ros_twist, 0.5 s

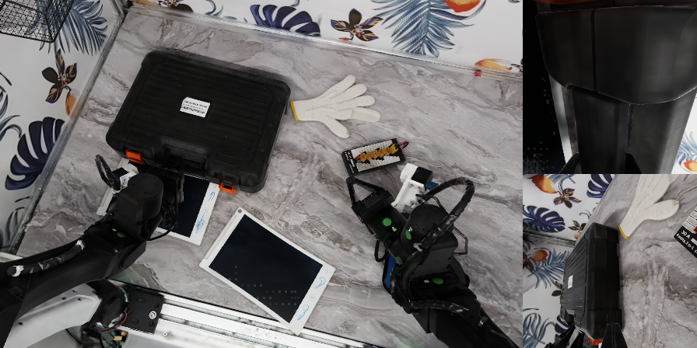R 328 -118 129, 72 60 -36, -4 -47 -88, 0. L 303 250 45, 84 -3 -54, 54 -3 84, 30. Camera 93 9 752, 32 8 -94, 23 -97 0

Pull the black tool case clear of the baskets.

right_twist: {linear: {x: 0.000, y: 0.000, z: 0.000}, angular: {x: 0.00, y: 0.00, z: 0.00}}
right_gripper: {position: 0.000}
left_twist: {linear: {x: 0.000, y: 0.000, z: 0.000}, angular: {x: 0.00, y: 0.00, z: 0.00}}
left_gripper: {position: 0.016}
